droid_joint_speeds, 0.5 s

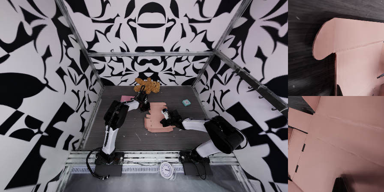R joints 28 93 31 5 -19 17, 268 -102 16, 31 53 -79, 35 -83 -42, 0. L joints -29 125 81 -16 25 -39, 404 0 20, 17 -58 -80, 1 -81 59, 1. Camera -48 65 802, 62 -1 -78, -1 -100 0

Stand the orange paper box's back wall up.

[0.00, 0.00, 0.00, 0.00, -0.01, -0.01, 1.00, -0.37, 0.18, 0.69, -1.07, -0.94, -0.01, 1.00]
